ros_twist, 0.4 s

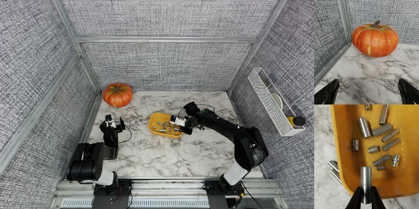R 315 -90 91, 15 38 -91, 95 -31 3, 16. L 366 350 124, 96 23 -18, 23 -97 0, 92. Camera -109 66 872, 63 0 -78, 0 -100 0

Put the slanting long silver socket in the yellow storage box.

right_twist: {linear: {x: 0.035, y: 0.074, z: -0.032}, angular: {x: -0.05, y: 0.04, z: 0.58}}
right_gripper: {position: 0.000}
left_twist: {linear: {x: 0.000, y: 0.000, z: 0.000}, angular: {x: 0.00, y: 0.00, z: 0.00}}
left_gripper: {position: 0.092}
